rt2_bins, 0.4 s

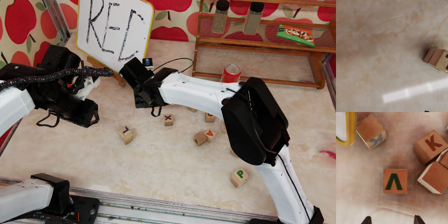R 369 111 68, 57 14 -81, 25 -97 1, 40. L 219 264 146, 32 -8 -94, -26 -97 0, 45. Camera -118 -8 695, 57 7 -82, 12 -99 0

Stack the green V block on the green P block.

0 128 129 128 128 128 128 151 128 128 128 128 128 128 132
